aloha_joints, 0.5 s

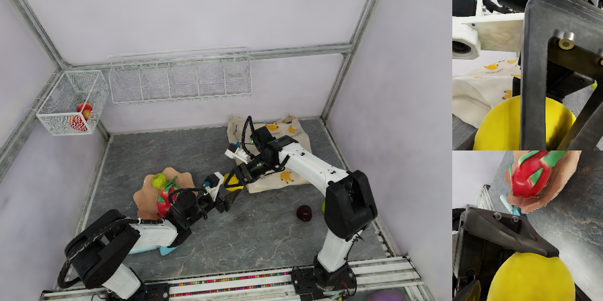R joints 23 100 81 -53 -55 -5, 286 -30 188, -17 82 -55, 52 -40 -75, 71. L joints -46 92 30 62 8 1, 287 -28 183, 59 -81 -2, -81 -59 0, 70. Camera -121 3 873, 63 -3 -78, -9 -100 -3
[-0.810, 1.614, 0.519, 1.081, 0.133, 0.010, 0.72, 0.409, 1.753, 1.419, -0.931, -0.955, -0.084, 0.74]

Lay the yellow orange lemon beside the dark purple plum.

[-0.812, 1.612, 0.516, 1.080, 0.132, 0.011, 0.66, 0.407, 1.744, 1.417, -0.920, -0.941, -0.075, 0.51]
